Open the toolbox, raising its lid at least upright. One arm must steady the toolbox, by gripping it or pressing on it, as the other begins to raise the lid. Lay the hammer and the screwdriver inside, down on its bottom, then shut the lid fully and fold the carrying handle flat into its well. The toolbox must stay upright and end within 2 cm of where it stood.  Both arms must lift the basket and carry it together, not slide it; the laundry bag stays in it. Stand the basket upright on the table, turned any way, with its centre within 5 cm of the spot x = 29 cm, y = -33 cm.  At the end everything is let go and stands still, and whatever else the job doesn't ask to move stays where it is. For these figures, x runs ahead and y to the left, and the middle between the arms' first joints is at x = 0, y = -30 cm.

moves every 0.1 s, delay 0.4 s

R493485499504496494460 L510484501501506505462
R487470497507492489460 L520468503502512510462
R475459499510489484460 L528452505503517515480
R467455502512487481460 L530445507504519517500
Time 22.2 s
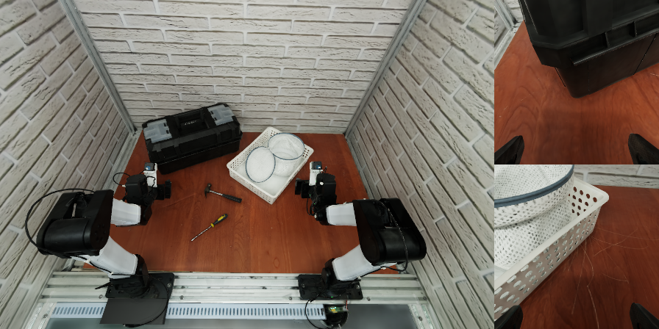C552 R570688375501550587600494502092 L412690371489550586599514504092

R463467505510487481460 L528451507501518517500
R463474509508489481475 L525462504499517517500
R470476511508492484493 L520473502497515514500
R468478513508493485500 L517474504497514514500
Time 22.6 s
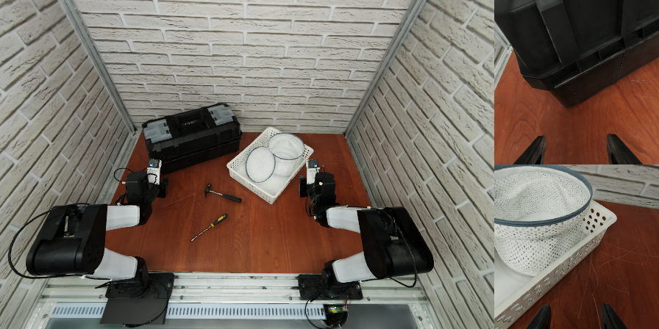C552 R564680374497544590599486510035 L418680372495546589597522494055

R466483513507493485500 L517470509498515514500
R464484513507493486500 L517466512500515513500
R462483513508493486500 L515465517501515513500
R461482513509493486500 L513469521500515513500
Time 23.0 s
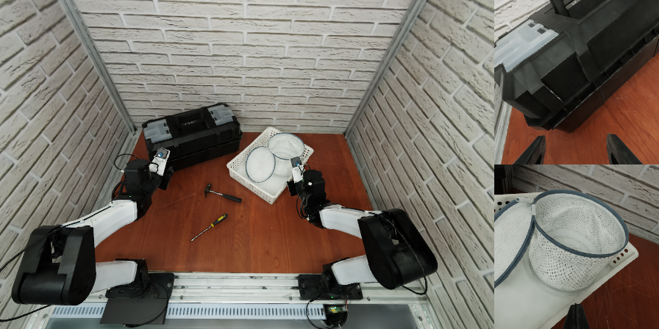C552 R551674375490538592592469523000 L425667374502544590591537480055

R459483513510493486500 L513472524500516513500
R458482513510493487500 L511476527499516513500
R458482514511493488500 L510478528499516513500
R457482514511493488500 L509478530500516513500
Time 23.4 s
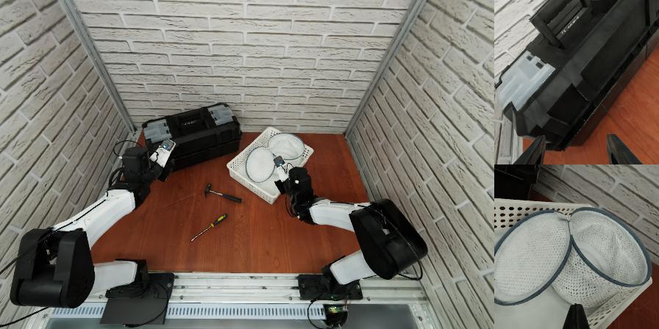C552 R539673376486538591584456531000 L429657378507544590582548470055

R470483512509496492500 L505485520500512509500
R469484510509496492500 L503487521500511509500
R466484510510495491500 L503487524500512510500
R457486511510493489500 L503482533501514512500
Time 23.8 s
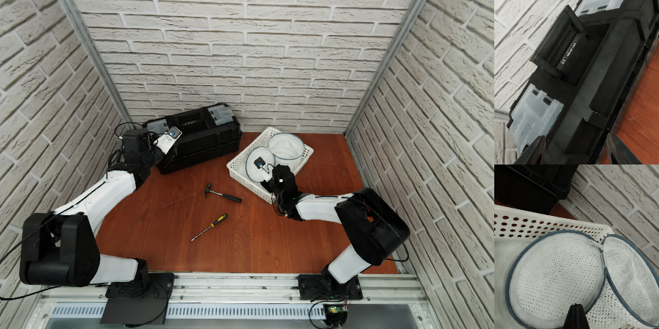C552 R526673378481536591574445537000 L432650386514545588572557460055

R467487509508495492500 L502486523501511509500
R468487509509496492500 L502491521500512509500
R466488509509496492500 L503496523499513509500
R456490510510494490500 L502495532500514511500
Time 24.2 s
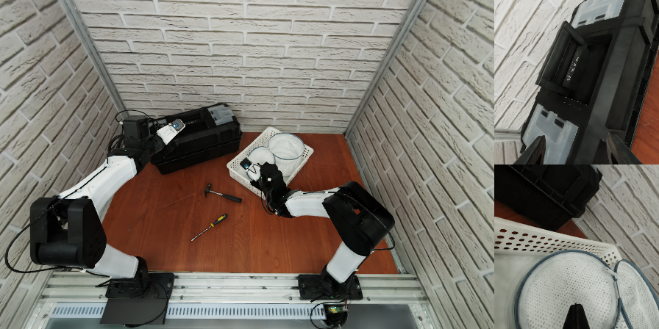C552 R514672380477534591564434540000 L433645396519546586560564452055

R466490508508495493500 L502497523500511508500
R467490508508495492500 L502501520500511509500
R465491509509495491500 L502503522500512509500
R456494509510493490500 L501504530501514511500
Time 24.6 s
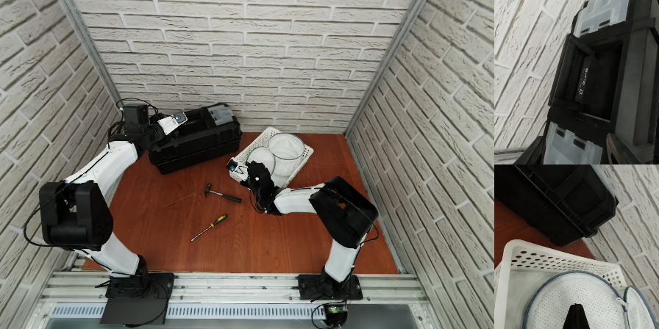C552 R505672381475532591555427541000 L433643403523548585549569448055

R452500507509492488500 L500505521500511508500
R453502508509492487500 L501504509499508505500
R456500509510493488500 L502500500499505502500
R457503510510493487500 L501495501501503500500
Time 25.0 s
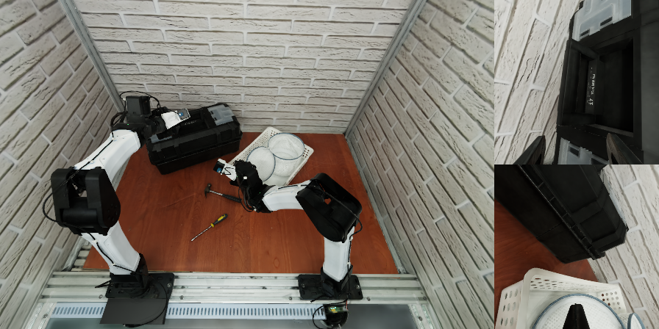C552 R492673383470530591543419541000 L434643412527550582535574443055

R458508510510493486500 L501494502
R460510510510493487500 L501494502
R461513511509492486500 L500495502
R461513512510492487500 L500497502
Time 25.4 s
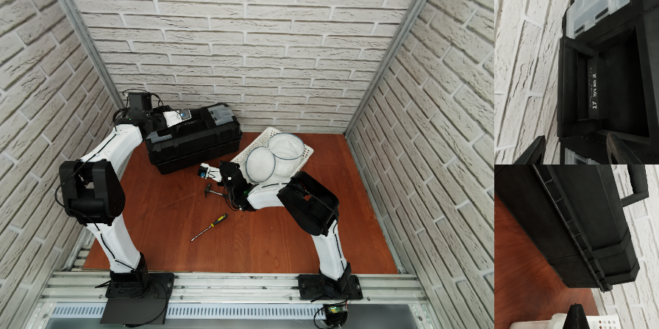C552 R477676385465528589528412539000 L434645416529553580527576440055

R462512513509492488500
R472509508507493491500 L500503501
R477509506506494492500 L500503500
R479508505505494492500
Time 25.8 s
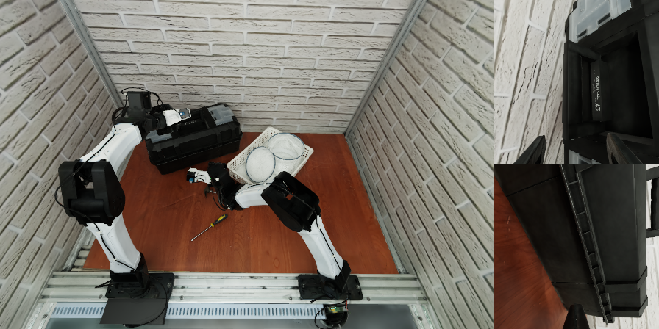C552 R465681388462526588513407533000 L434644416531551580527576441055

R478508507505494493500
R480510505504495494500
R483511503503495495500
R485509502502496495500
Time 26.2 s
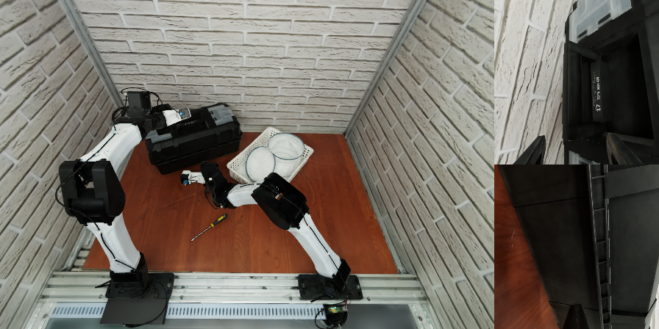C552 R459685391460525588503404529000 L434644416531551580527576441055

R486508502502496496500
R486506502502496497500
R486506502502496497500
R487507502502497497500
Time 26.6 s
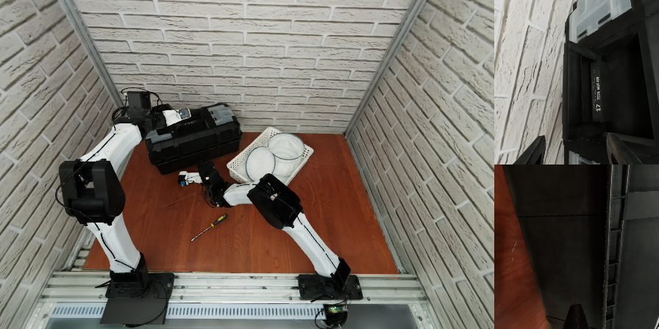C552 R454687394458524587496403525000 L434644416531551580527576441055

R490506501502497498500
R492504500
R493503499
R494502499
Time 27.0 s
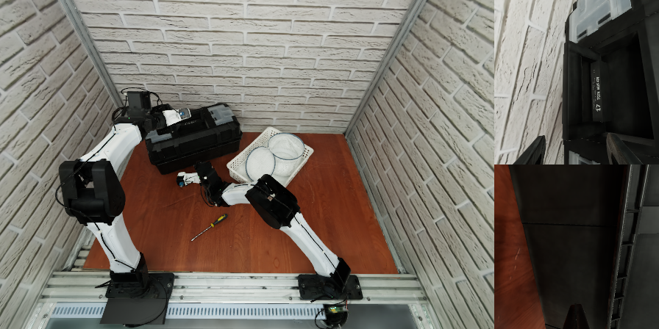C552 R452689395456524586492403523000 L434644416531551580527576441055

R494502499
R494502499
R494501499
R496498499
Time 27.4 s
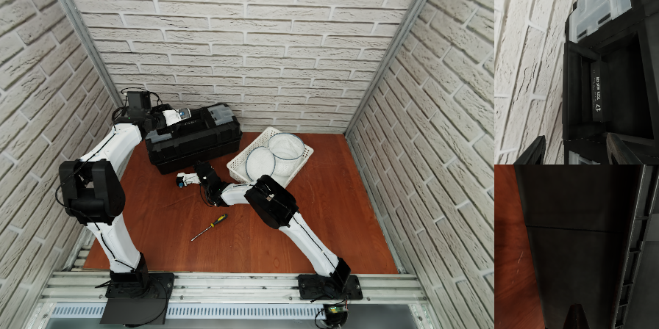C552 R451690395455524586490403522000 L434644416531551580527576441055

R496496499
R498496500
R499496501
R500498501
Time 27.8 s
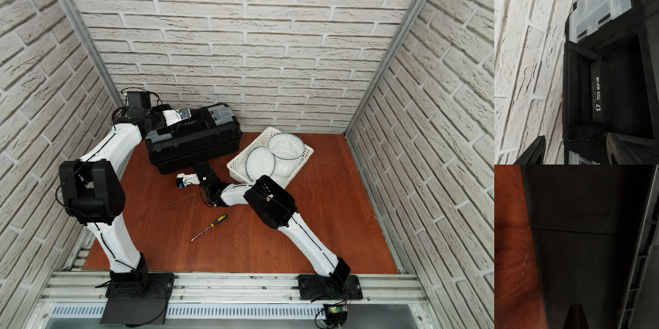C552 R450691395455525586489403522000 L434644416531551580527576441055

hold
hold
R498500508 L503507511
R495501516500501500500 L507514522
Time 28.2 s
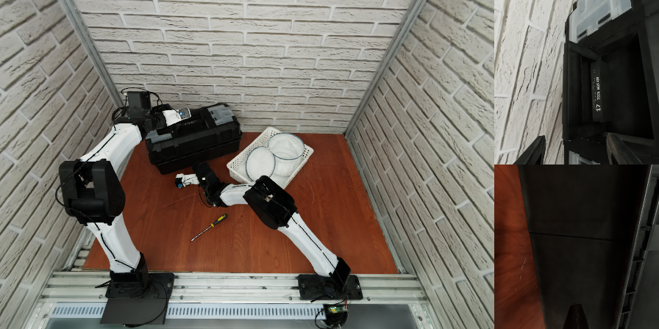C552 R449691395454524586490403522000 L434644416531551580527576441055

R494503521 L511520533
R496507522498501497500 L513520539
R500512517496500495500 L517510522502500500477
R504514514496501495500 L518501504504499500477
R506515508496501495500 L519504488502500500487
R505513504496500495500 L522513478
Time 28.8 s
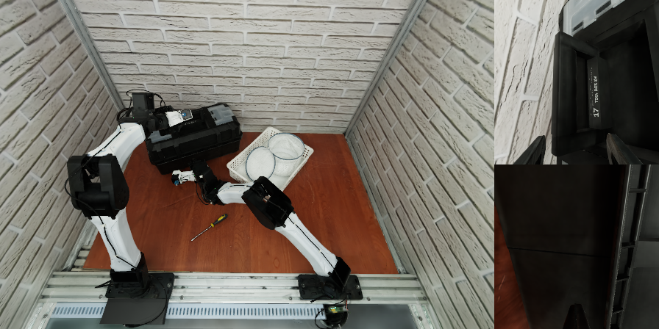C552 R445688398453519586494402519000 L434651421531554579527574439055

R504512504496500496500 L520513482497502499467
R504510505497500496500 L514511488497502499468
R503509506498501497500 L507503496499501500483
R503509506498501497500 L505497500501500500488
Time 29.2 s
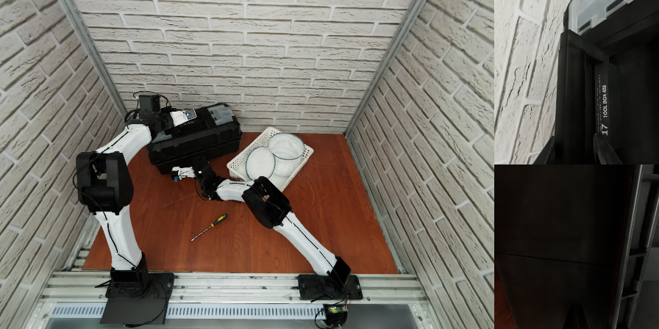C552 R444688402453521586493402519000 L437652424528550582528578443032

R504511506497501497500 L507490494503500501488
R505511505497501496500 L509483489504500501488
R505511505497501497500 L513476481506500502490
R505511505497501497500 L516469473507500503490
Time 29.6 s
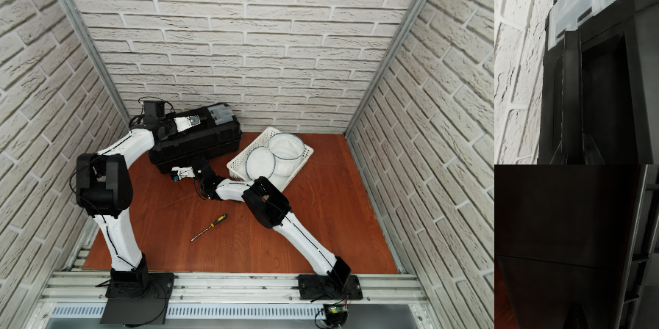C552 R443689403453521586492402520000 L440656421530552580527575440013

R506510506497501497500 L521466465508501503490
R506510506497501497500 L523469460508501503490
R506510506497500497500 L524478459510501504490
R506510506498500498500 L524486460511501504490
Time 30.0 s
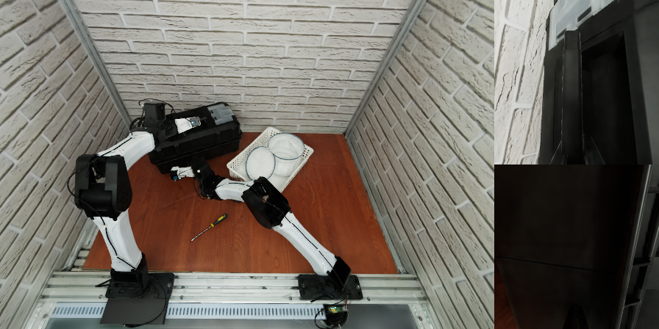C552 R443689403453521586492402520000 L440656420528550582526578443013

R513504495 L521493466510501504490
R520498483499499499500 L519498471509501503490
R527491473500499499500 L517500475508502503490
R528467470504499503500 L516503477507502503490
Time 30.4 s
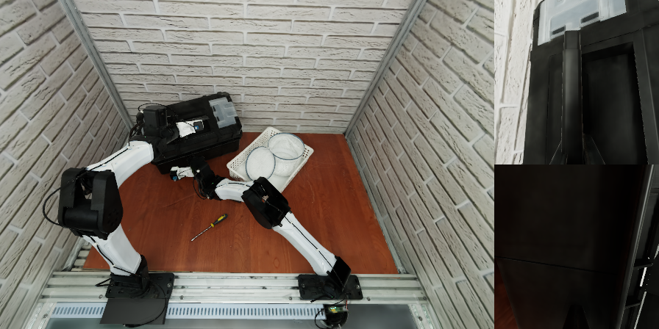C552 R443689403453522586491402520000 L445646409525540588521587455013

R526446472507499507500 L516504478506502502490
R524443470508499508500 L516505479506502502490
R524449468507498507500 L515506480506502503490
R526457468506498506500 L515507481507502503490
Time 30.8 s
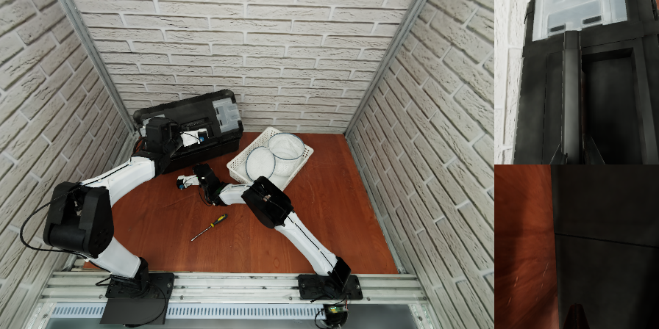C552 R450698397454529584484404525000 L449644400523530593516593466013

R529463468505498506500 L514508482507502503490
R532466470504499505500 L513509483507502503490
R533467470504499504500 L513509484507502503490
R533467470503499504500 L513509484507502503490
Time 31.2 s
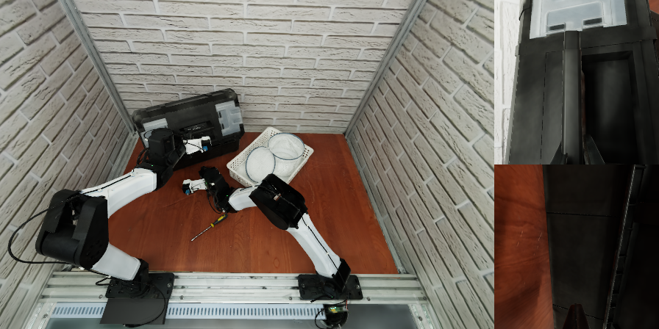C552 R458689387452525584487403521000 L452645394522522595512596475013

R534469471502500504500 L513510485507502503490
R536472472501500504500 L513511485507502503490
R538476473499500503500 L512511485507502503490
R540478475497502504500 L512511486508502504490
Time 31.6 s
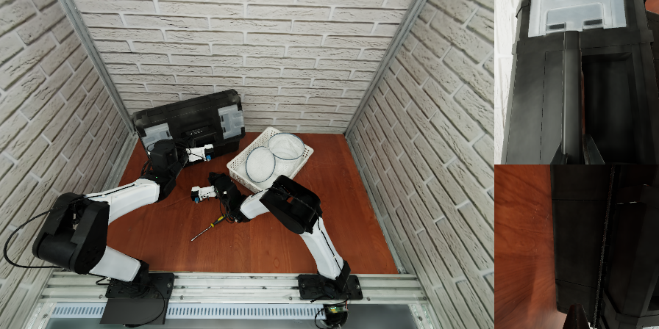C552 R469685377451524584487403520000 L454646389521514597507598484013

R542479478495503506500 L512511487508502504490
R544481480494505507500 L511510488509502504490
R547485482491507508500 L511511488509502504490
R549490485489508509500 L511511488509502505490
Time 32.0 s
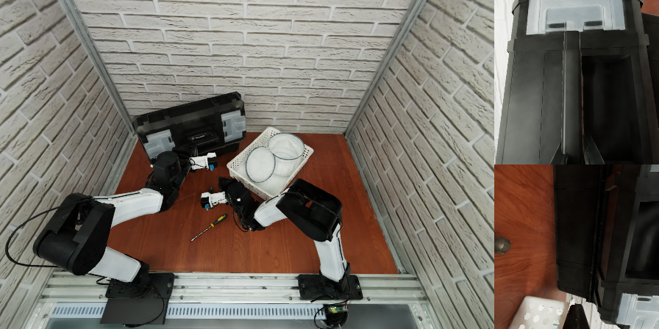C552 R480680368450525583486403521000 L456649384520507598503600493013

R550492487487509509500 L511510489509502505490
R551495488486510509500 L511510490508502504514
R551497486485510510500 L510510490508502504512
R549500486484509509500 L510510491507502504510
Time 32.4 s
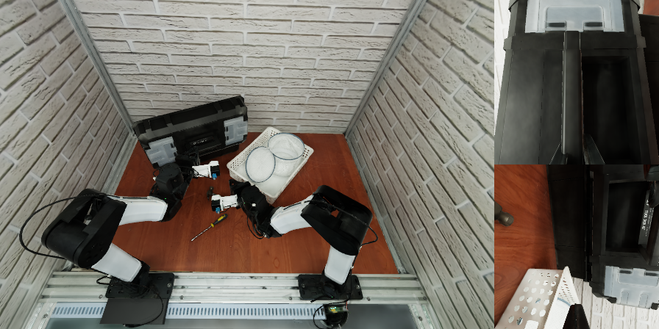C552 R491674361451524584493403524000 L458652380520499598499600502013

R549505482484509508500 L506502492508500502500
R548508479483508507500 L504493493510499500500
R548511476483507507500 L504498493508499500500
R549513474483507506500 L501498495506499500520
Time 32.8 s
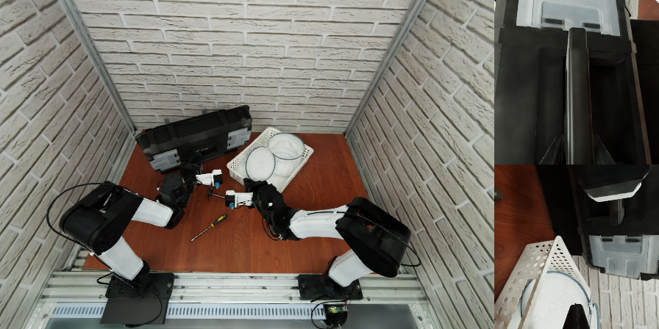C552 R505668359456527586507406533000 L461659377522496597494600505024

R548516471483507506500 L499495498505499500520
R547519469483506505500 L499492499505499500511
R533523475485505503500 L499493500504499500500
R533525474485505503500 L498495492501499500500
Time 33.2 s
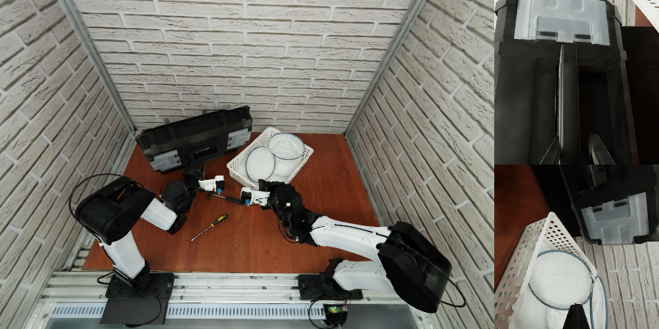C552 R516664355459530586518410540000 L463661375524492597493599510024

R535527472484505503500 L496496484498499499500
R542524467484507505500 L494496477496499498500
R533520475487506504500 L496492484498499497500
R529526473486505503500 L495495486496498497500
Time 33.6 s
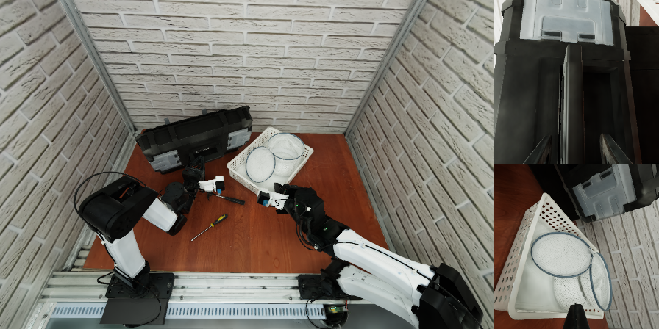C552 R530661349462534586529416545000 L463660374524489597494599512043

R528532472484505503500 L496501486494498497500
R530530470485506503500 L495503483493499498500
R526525472487505504500 L496501485494499497500
R519525477487504503500 L496503490494499498500
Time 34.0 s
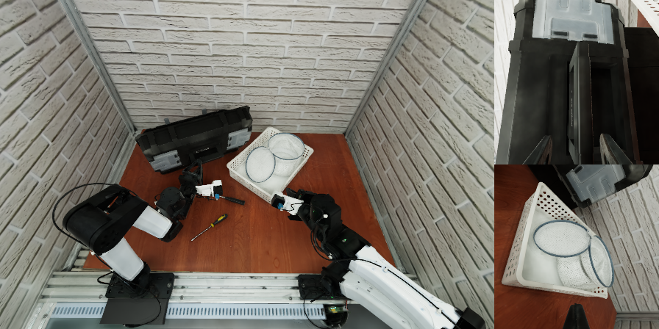C552 R540659343465535587538421547000 L462658368524491597495599511043

R513528484487502501500 L497505490494499498500
R507523488490501500500 L496505489494499498500
R504517491493500501500 L496504489495499498500
R502513492495500501500 L497503490495499498500
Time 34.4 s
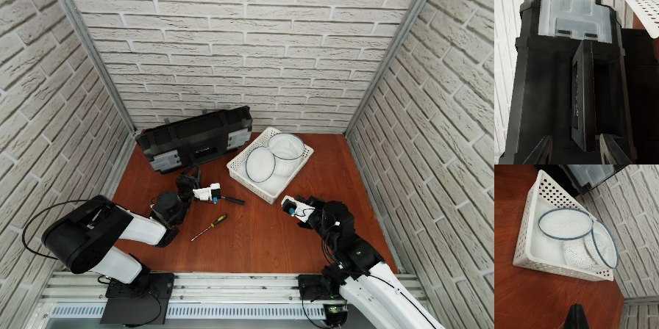C552 R548661337468539586544425550000 L461657363523494597497600507043

R502512493496501501500 L497503491495499499500
R503511494497501501500 L497504491495499499500
R503510496497501501500 L497504491495499499500
R503510497497501500500 L498505493496499499500
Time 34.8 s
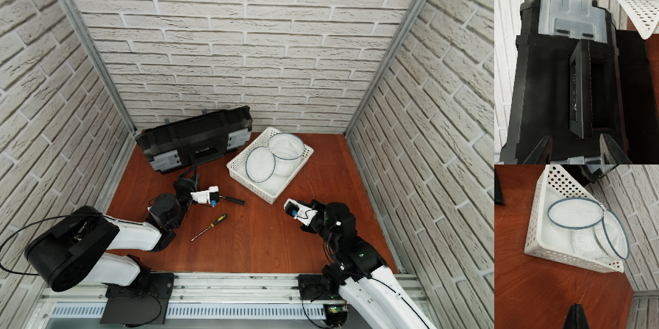C552 R550664335469544584544429554000 L460657360523497597498600504043

R501506498 L498505496497499499500
R500503499 L498504498
L499503499
hold
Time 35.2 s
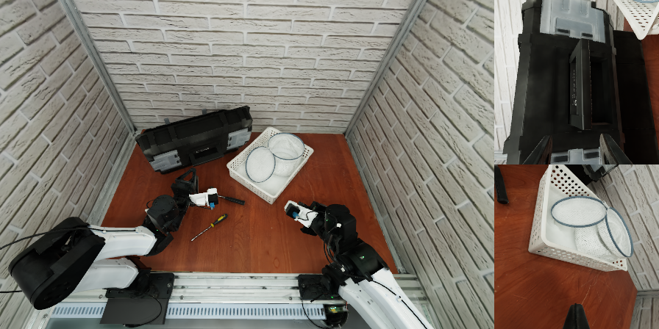C552 R550666334468546583545430556000 L459657357523499597499600501043

hold
hold
hold
hold
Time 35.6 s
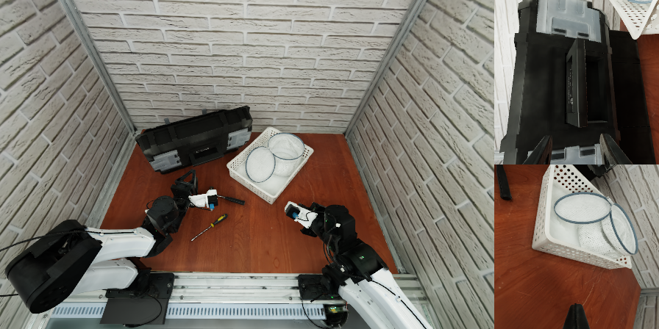C552 R550668333469547582545431557000 L459658356523501597499600499044

hold
hold
hold
hold
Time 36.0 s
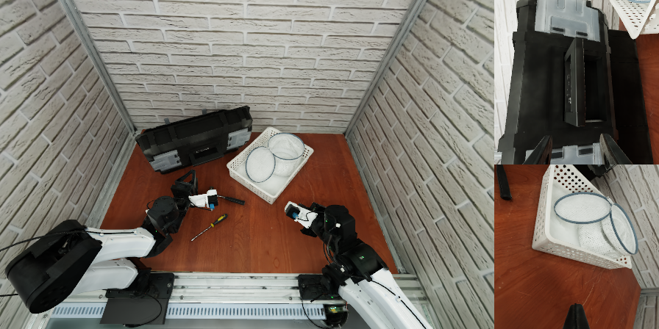C552 R550668333469547582545431557000 L459658356522502597500600498043

hold
L508508503493502502506
L515517506485503504506
L522522509479504505500
L524524510477505505500
L523529507474505506500
L522534504472505506500
L523535502471505507500
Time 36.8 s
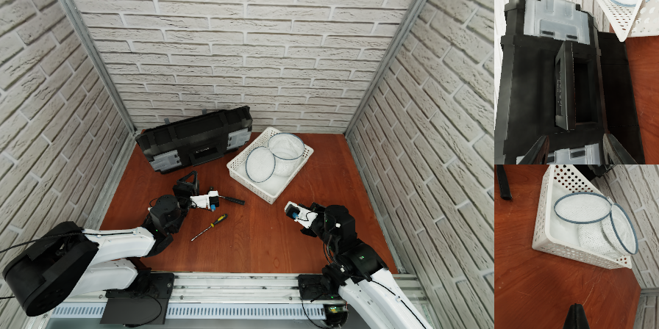C552 R550668333469547582545431557000 L460661356523507597498600493049

L522535500471505507500
L521533498471505507500
L520531497471505506500
L519529495470505506500
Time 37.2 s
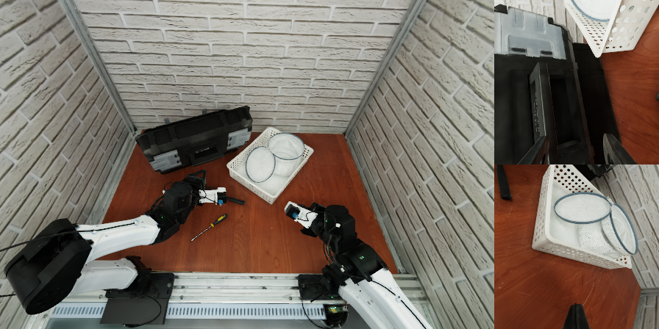C552 R550668333469547582545431557000 L467666360525531592494595470049

L518528494470505506500
L517527492470505506500
L515526490470505506500
L514526489470505506500
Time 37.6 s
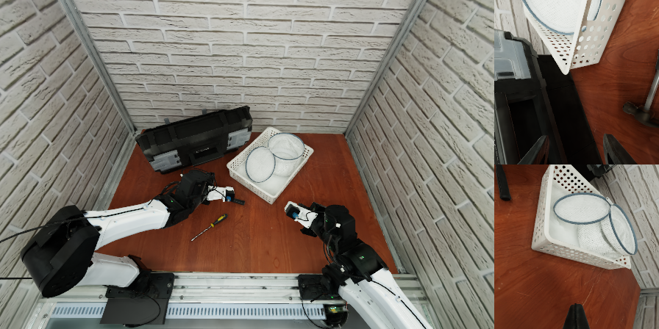C552 R550667333468547583546431556000 L474673361526554580487584447049

L513525488470504506500
L513524487470504506500
L512523485469504506500
L507518485476503505500
